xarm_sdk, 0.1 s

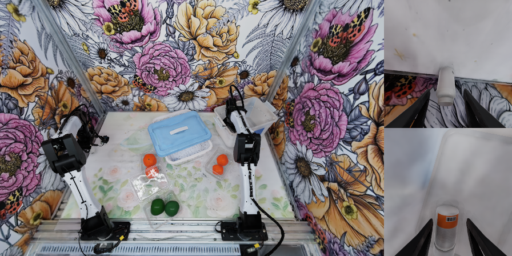R 579 -338 46, 34 -25 -91, -76 -64 -11, 59. L 409 525 59, -3 23 -97, -99 -15 -1, 60. Camera -123 -68 867, 64 -1 -76, 0 -100 1
right.set_servo_cartesian([578.9, -337.9, 46.3, -173.0, -24.0, -52.6])
right.set_gripper_position(533)
left.set_servo_cartesian([409.5, 524.5, 58.6, -179.5, 13.3, -81.1])
left.set_gripper_position(547)

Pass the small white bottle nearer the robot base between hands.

right.set_servo_cartesian([572.1, -342.0, 107.3, -170.0, -26.0, -53.9])
right.set_gripper_position(536)
left.set_servo_cartesian([409.8, 525.4, 50.6, -179.9, 13.3, -81.6])
